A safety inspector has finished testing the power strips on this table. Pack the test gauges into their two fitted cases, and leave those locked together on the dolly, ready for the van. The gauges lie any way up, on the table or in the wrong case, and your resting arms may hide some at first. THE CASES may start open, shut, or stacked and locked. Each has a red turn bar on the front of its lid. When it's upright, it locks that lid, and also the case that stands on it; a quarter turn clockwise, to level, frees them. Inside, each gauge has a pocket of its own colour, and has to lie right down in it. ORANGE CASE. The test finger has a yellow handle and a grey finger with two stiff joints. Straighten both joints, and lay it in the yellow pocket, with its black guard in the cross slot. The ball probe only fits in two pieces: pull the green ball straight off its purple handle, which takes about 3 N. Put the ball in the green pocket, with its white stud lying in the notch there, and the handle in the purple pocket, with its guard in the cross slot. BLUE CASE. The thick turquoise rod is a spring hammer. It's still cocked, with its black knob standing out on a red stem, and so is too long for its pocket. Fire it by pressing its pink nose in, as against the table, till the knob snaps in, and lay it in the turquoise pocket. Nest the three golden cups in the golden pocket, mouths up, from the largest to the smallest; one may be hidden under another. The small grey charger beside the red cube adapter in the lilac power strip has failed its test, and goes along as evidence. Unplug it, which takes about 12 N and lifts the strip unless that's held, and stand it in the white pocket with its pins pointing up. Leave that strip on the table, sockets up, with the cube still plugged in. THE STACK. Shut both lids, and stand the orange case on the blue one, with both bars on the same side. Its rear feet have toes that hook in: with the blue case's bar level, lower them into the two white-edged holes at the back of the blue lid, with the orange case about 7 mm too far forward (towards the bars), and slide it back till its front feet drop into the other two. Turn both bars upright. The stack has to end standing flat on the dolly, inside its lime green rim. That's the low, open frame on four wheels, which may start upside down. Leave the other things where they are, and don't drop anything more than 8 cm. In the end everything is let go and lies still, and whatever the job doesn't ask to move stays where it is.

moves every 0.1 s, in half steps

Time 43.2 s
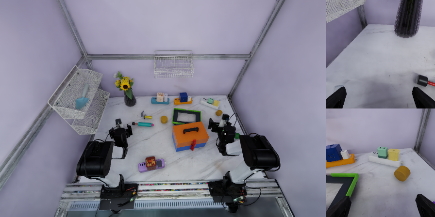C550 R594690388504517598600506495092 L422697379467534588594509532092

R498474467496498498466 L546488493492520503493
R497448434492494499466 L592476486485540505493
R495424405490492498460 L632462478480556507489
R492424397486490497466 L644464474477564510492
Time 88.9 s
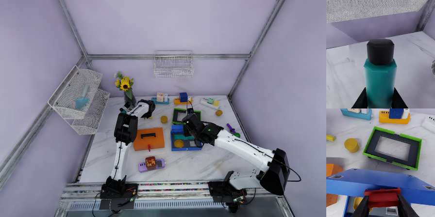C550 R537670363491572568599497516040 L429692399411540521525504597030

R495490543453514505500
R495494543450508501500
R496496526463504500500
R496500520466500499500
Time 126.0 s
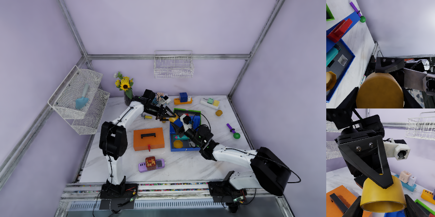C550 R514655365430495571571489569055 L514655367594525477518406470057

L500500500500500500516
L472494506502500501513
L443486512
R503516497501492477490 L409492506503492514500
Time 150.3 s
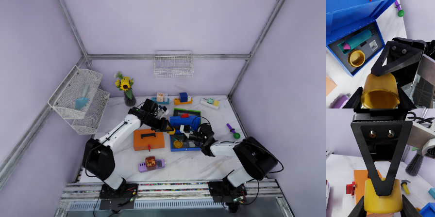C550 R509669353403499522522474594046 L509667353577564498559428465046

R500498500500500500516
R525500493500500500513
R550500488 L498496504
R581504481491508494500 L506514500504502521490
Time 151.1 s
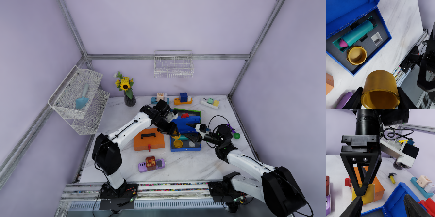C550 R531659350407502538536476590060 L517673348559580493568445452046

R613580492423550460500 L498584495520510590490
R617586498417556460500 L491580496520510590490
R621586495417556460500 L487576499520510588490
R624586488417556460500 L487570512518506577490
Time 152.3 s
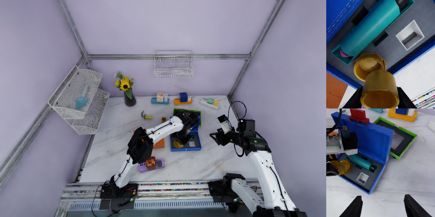C550 R572669350456566560584508553060 L526696347507600499576494436046

R503518488491498496500 L482520518505492513490
R501516492493498497500 L482518518504492512490
R500512494 L480518518504492512490
R501508498 L483516515503494510490
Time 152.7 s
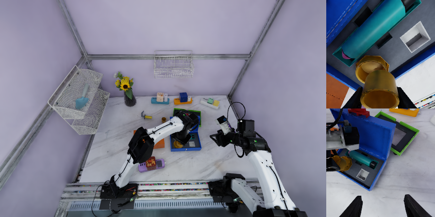C550 R573671348456569558584508554060 L526698348504600501577497436046

R500504500 L487508512501494507490
L491500507500496504490
L495498502
L500496500
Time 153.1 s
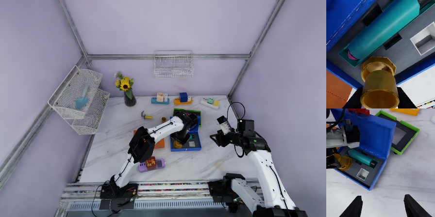C550 R573671348456569558584508554060 L524699350501600501578500438046

L502496501
L502496501
hold
hold
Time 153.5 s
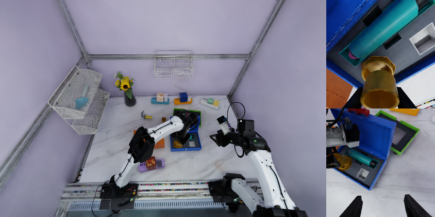C550 R573671348456569558584508554060 L524699350501600501578500438046

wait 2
L499506502502500501490
L497512503503498503490
L497514503
L497514503
L497522501
L497526501
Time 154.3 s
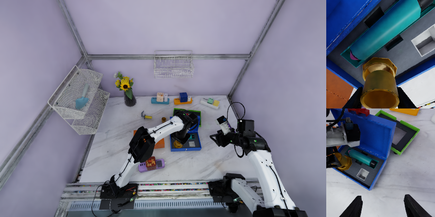C550 R573671348456569558584508554060 L524700350501600502579501438046

L496532500
L498530499
L497532501
L499530502
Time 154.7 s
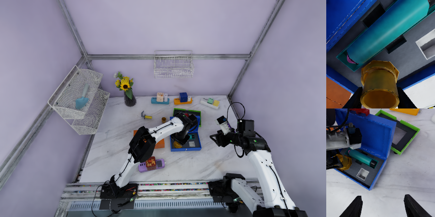C550 R573671348456569557584509554060 L524703350500600502579501438046

L497528501
L500522500
L498516499
L498512499
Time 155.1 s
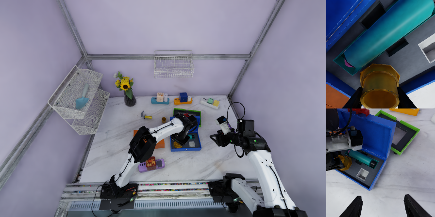C550 R573671349456569558584508554060 L524704350500600502579501438046

L496512498
L496512498
L496510498
hold
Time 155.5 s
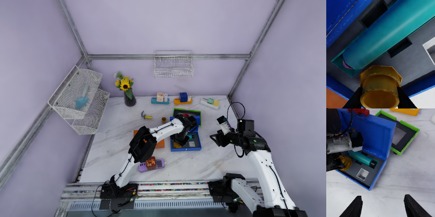C550 R573671349456569558584508554060 L523706350500600502579502439046

hold
hold
hold
hold
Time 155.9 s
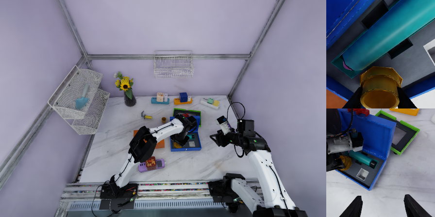C550 R573671349456569558584508554060 L523706350500600503579502439046

L501498498500500500514
L501498498500500500513
L501498498500500500511
hold
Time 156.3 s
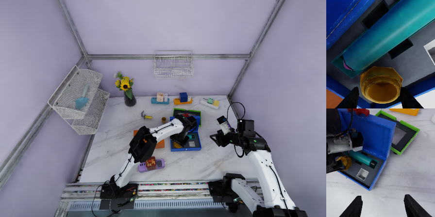C550 R573671349456569558584508554060 L523706350500600503579502439057

L501470498
L501442498
L495414491
L489398485
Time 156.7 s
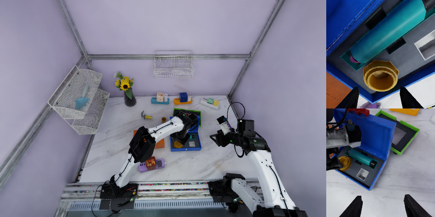C550 R573671349456569558584508554060 L524700351500600503579502439057

L462404472
L441402465500502500500
L419390491504504495505
L402386518507506492505
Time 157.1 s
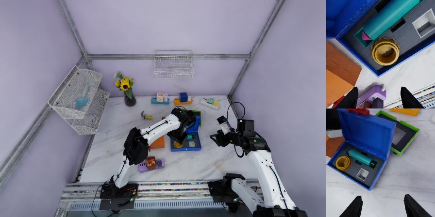C550 R573671349456569558584508554060 L517687348501600503579502439060

L406404546507506492507
L412426551507508494500
L433442542506512496500
L447448550507514492500
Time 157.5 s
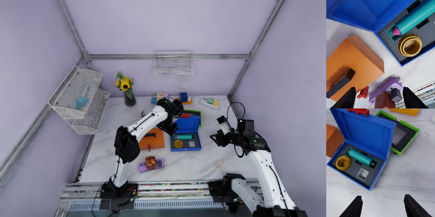C550 R573671349456569558584508554060 L503679357502600505580502440066

L454446561511514489500
L457450569511512489500
L462466573511512489500
L471484577507514492500
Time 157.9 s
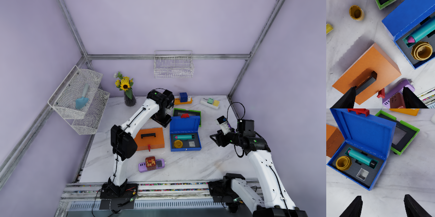C550 R573671349456569558584508554060 L495672369506599512579503439066

L474504580503514493500
L487506557500512494500
L491512555503512493500
L496516557504514491500
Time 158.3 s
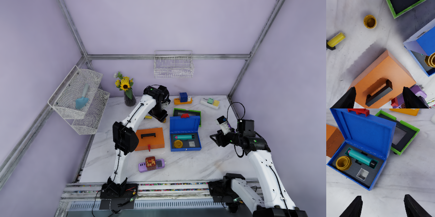C550 R573671349456569558584508554060 L491675379507599512578502437066

L501518567506512490500
L504536575506510490500
L510548575509510489500
L518550572510512487500
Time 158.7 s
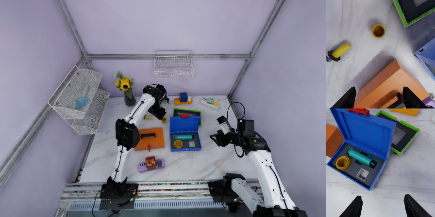C550 R573671349456569558584508554060 L489682388509599513576502435066

L524556573512512486500
L526562569510510487500
L526562563510510487500
L525554555507508488500
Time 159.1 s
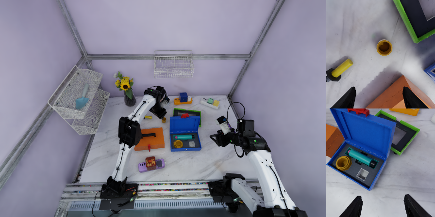C550 R573671349456569558584508554060 L491691397512598516575501433066

L525544545507508488500
L526534537508506490500
L524524531508506490500
L523522524506506491500
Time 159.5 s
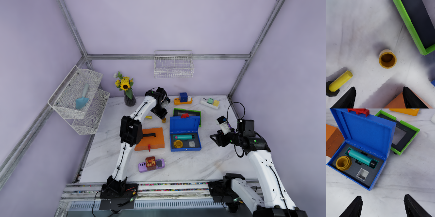C550 R573671349456569558584508554060 L493696401515597518574502433066

L520522519503506493500
L522520509500506494500
L525514502500506494500
L528506496503506493500
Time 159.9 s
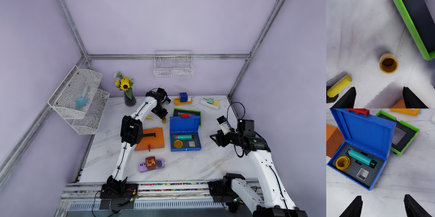C550 R573671349456569558584508554060 L494699402515597519574502433066

L529506492502506494500
L529498492503506493500
L530482501506504491500
L524478503506504491500
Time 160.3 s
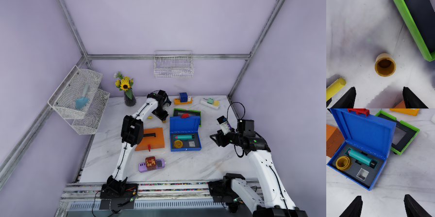C550 R573671349456569558584508554060 L495702400514598517573501432066

L520478504506502491500
L519478506506502491500
L519478506506502491500
L517478505506502491500
L516478504507502494500
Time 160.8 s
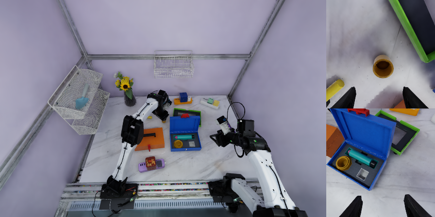C550 R573671349456569558584508554060 L496702400516597517573500432066

L511480505506502496500
L505480504505502498500
L501482503
L498482504
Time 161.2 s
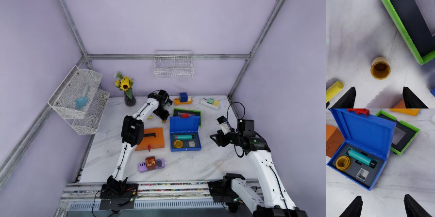C550 R573671349456569558584508554060 L497700401517597518573500431066

L498488504
L497496501
L496502500
L496506498
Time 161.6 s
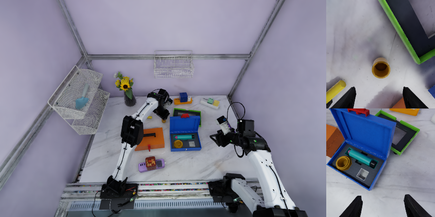C550 R573671349456569558584508554060 L498698401518596520573500431066

L496506498
L498506499
L498506499
L498504499
L498504499
L498506499
L499506497
L504526502
L507544505
L509558506
L507560505
L509560506
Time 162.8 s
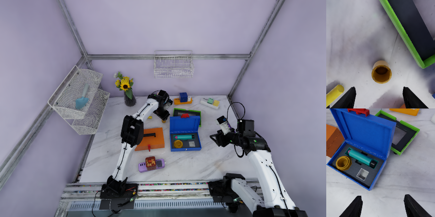C550 R573671349456569558584508554060 L498702402519596521572501431066

L509558506
L507562503
L506566500493500501500
L505570498492500503500
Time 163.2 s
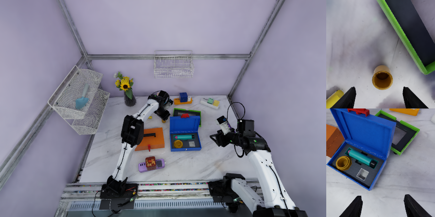C550 R573671349456569558584508554060 L499703404520595523572502431066

L505570498490498503500
L506572496490500503500
L504566495490500503500
L505560493492500503500
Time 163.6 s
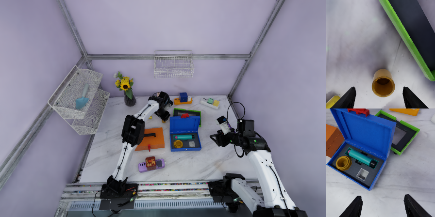C550 R573671349456569558584508554060 L500706404520595523572502431066

L503554493490498503500
L502552490490498503500
L502550490490500503500
L502550490490500503500
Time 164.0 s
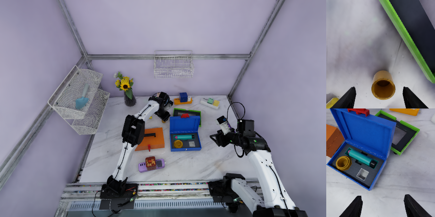C550 R573671349456569558584508554060 L500708404520596522572501431066

L502546490490500503500
L501532492493500501500
L502510496
L502496501
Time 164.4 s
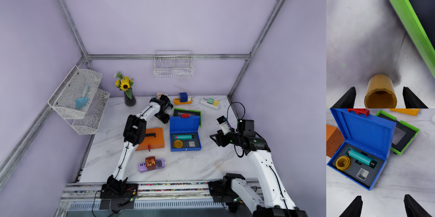C550 R573671349456569558584508554060 L500714403518597518572500430066

L501492503
L501492503
L499492502
L499492502
L499492502
L499492502
L499492502
L499492502
L500492500
L499494502502500501460
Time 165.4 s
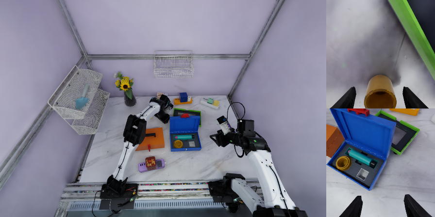C550 R573671349456569558584508554060 L500714403518597518572499431057

L499494502502500501460
L500494500502500501473
L499494502502498501486
L499494502502500501487
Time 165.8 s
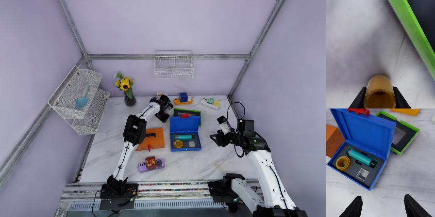C550 R573671349456569558584508554060 L500713403518597518572499431035

L499494502502500501487
L499494502
L500494500
L500494500
L500494500
L500494500
L500494500
L502494501
L502494501
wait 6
L499466502
L500430500
L485420500
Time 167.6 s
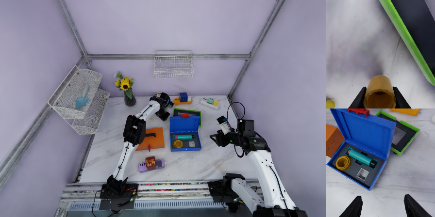C550 R573671349456569558584508554060 L501706404519596520572500431035

L467432495
L455450458492506503490
L453452435492514503490
L456442413494520504490
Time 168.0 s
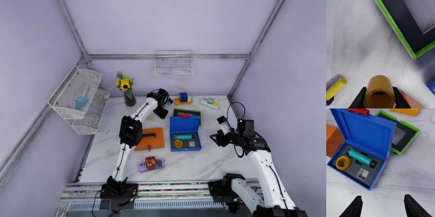C550 R573671349456569558584508554060 L496695398519596519570501428035

L468432403496524500490
L491448406496526498490
L507470408494526500490
L517496416491524501490
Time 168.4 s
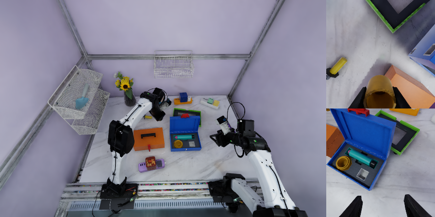C550 R573671349456569558584508554060 L493682384521596520562503422035

L532514416491524501490
L537520414491522501490
L541516415494522500490
L551514423496520498490
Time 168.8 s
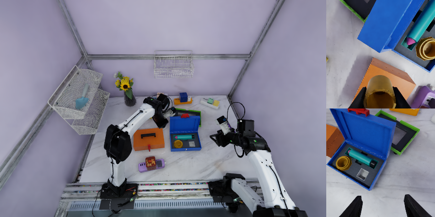C550 R573671349456569558584508554060 L499682369521597514552501415035

L555518429497520497490
L553524433497518497490
L558536442496516498490
L566542449496514498490
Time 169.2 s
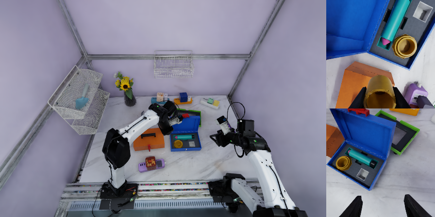C550 R573671349456569558584508554060 L507683358523596512541501409035

L570544460496514498490
L567552469496512498490
L560560479496510500490
L551570486492508503490
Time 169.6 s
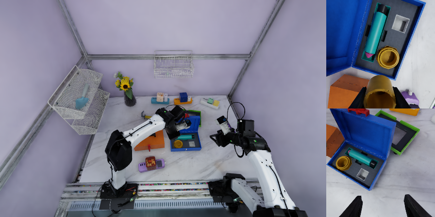C550 R573671349456569558584508554060 L518684352527595512533503406035

L545574490491506505490
L535568493491504505490
L528562496494502504490
L518560499494500504490
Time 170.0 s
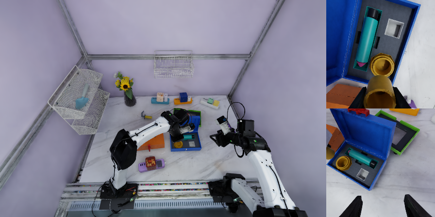C550 R573671349456569558584508554060 L523688350528596511530502405035

L513562501494498504490
L506568500491498505490
L507570499491500507490
L507568499491500507490
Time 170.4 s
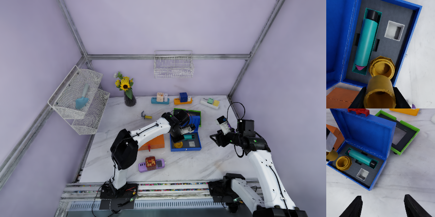C550 R573671349456569558584508554060 L524690350528595511530502405035

L508566497491500507490
L504560495491500507490
L502556494491500507490
L502554496491500505490
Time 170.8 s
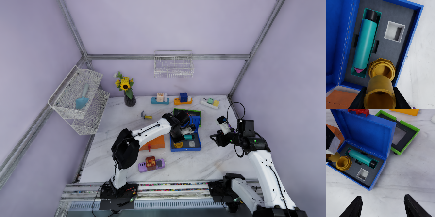C550 R573671349456569558584508554060 L524692351528595511529502404035

L502552496491498507490
L500552496491498507490
L500550496491498507490
L500544496493500506490
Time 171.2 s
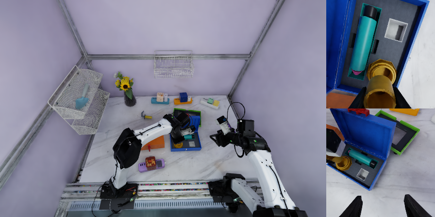C550 R573671349456569558584508554060 L524696350526596509530501405035

L500526496
L503508497
L504496500
L503496499
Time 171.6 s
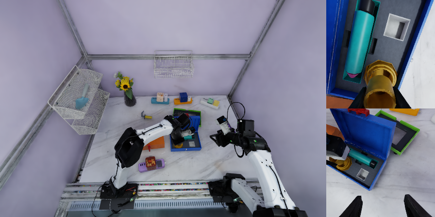C550 R573671349456569558584508554060 L524699350525597508530500405035

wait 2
L500504500
L500510500501502503490
L500518500
L500522500
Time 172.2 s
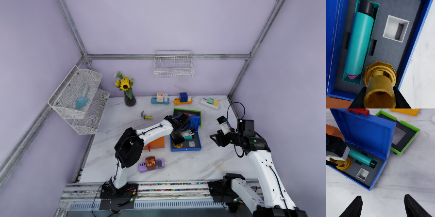C550 R573671349456569558584508554060 L525699350526596508529500404035

L498526499
L497526501
L497526501
L499524502
